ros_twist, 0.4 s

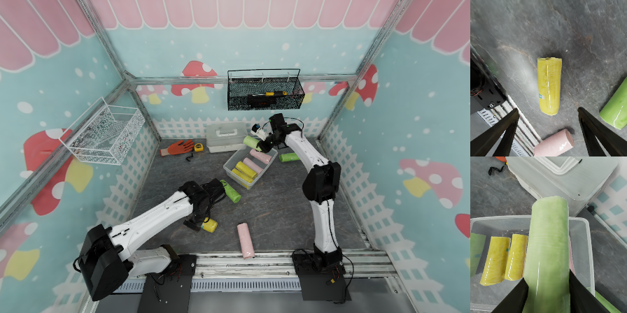R 526 -96 152, 35 46 -82, 78 -63 -2, 37. L 165 188 111, 7 16 -99, 90 -43 0, 86. Camera -54 42 797, 62 -1 -78, -1 -100 0

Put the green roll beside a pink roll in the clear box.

right_twist: {linear: {x: 0.000, y: -0.005, z: -0.044}, angular: {x: -0.06, y: 0.02, z: 0.00}}
right_gripper: {position: 0.024}
left_twist: {linear: {x: 0.004, y: 0.009, z: -0.056}, angular: {x: 0.00, y: 0.00, z: 0.00}}
left_gripper: {position: 0.086}
